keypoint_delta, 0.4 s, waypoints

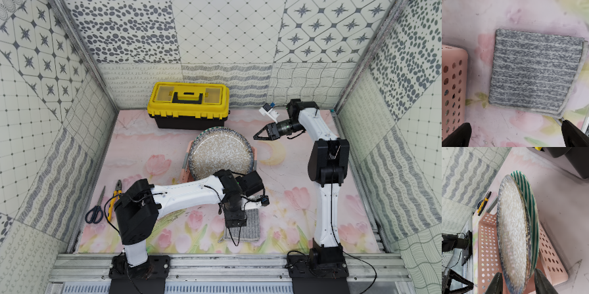R 142 784 580, -91 41 -7, 29 74 61, 32. L 46 842 293, 12 99 8, 8 7 -99, 89. Camera 933, -1 83 56, 100 1 0

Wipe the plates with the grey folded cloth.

R500500500501503503499496497 L526510493465497484488508485
